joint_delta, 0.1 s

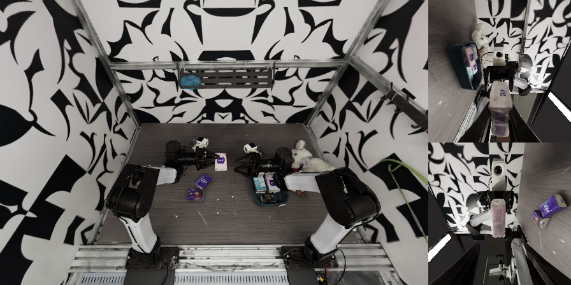R joints 19 103 42 62 -72 91, 307 -35 195, 0 100 0, 0 0 -100, 63. L joints -14 107 48 62 77 -93, 340 54 199, -1 -100 1, 0 1 100, 20. Camera -54 65 801, 63 0 -78, 0 -100 0

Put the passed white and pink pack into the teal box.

R549523544479549488501 L500500500500500500489
